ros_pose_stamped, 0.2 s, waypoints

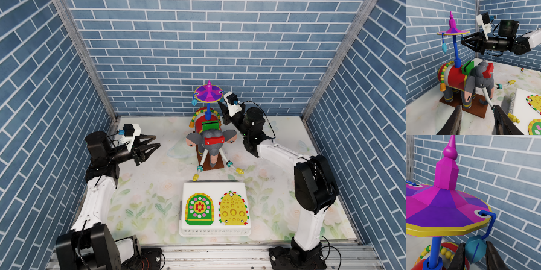R 533 -35 320, 84 53 11, 49 -83 28, 23. L 327 227 302, 49 -87 -6, -87 -49 0, 39. Camera -123 63 882, 64 -2 -77, -1 -100 1
right_pose: {position: {x: 0.5326, y: -0.0349, z: 0.3195}, orientation: {x: -0.609, y: -0.274, z: -0.737, w: 0.103}}
right_gripper: {position: 0.0233}
left_pose: {position: {x: 0.3268, y: 0.2275, z: 0.3025}, orientation: {x: 0.630, y: -0.366, z: 0.592, w: 0.345}}
left_gripper: {position: 0.0389}

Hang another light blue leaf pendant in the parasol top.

right_pose: {position: {x: 0.5316, y: -0.0377, z: 0.3393}, orientation: {x: -0.598, y: -0.267, z: -0.750, w: 0.096}}
right_gripper: {position: 0.0180}
left_pose: {position: {x: 0.3268, y: 0.2274, z: 0.3023}, orientation: {x: 0.630, y: -0.366, z: 0.591, w: 0.345}}
left_gripper: {position: 0.0393}
